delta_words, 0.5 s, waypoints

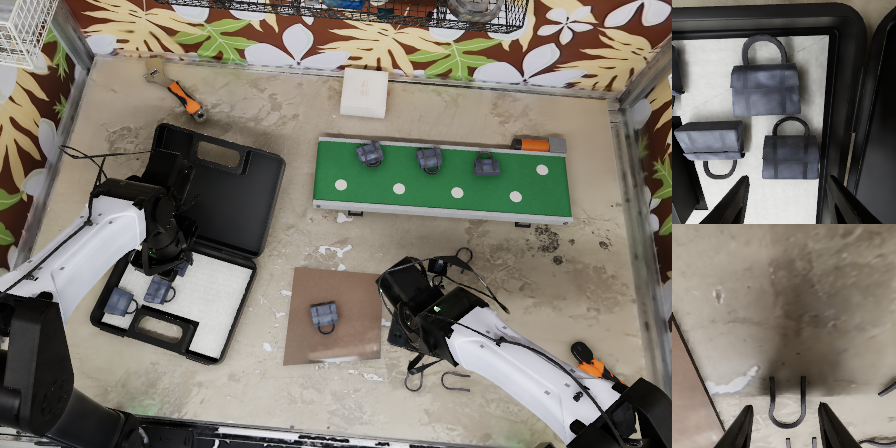R 147 848 141, 2 99 12, 97 1 -25, 47. L -265 823 263, -9 100 2, 32 1 95, 55. Camera 875, 1 93 37, 100 -1 0

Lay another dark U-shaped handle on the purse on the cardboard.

R right 3 down 12 tipaway 1 cw 1 tipright 2 close 1 L right 0 close 1
